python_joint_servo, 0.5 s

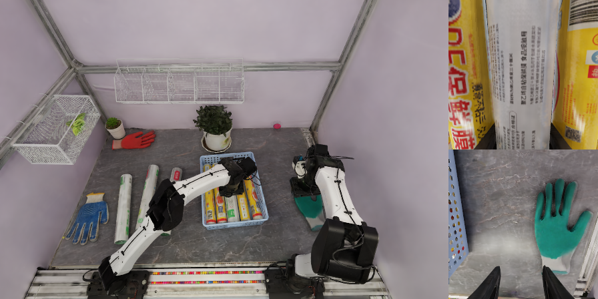R joints -13 82 66 -64 -4 -19, 277 -354 141, 20 3 -98, 10 -99 -1, 46. L joints -54 146 132 -68 -13 -58, 341 -90 32, 23 3 -97, 9 -100 -1, 47. Camera -114 -61 879, 63 -1 -77, -1 -100 0
right.servo_j([-0.223, 1.423, 1.154, -1.110, -0.067, -0.330])
right.gripper.move(0.046)
left.servo_j([-0.939, 2.545, 2.299, -1.192, -0.218, -1.011])
left.gripper.move(0.047)

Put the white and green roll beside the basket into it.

left.servo_j([-0.939, 2.544, 2.303, -1.197, -0.218, -1.011])
left.gripper.move(0.062)
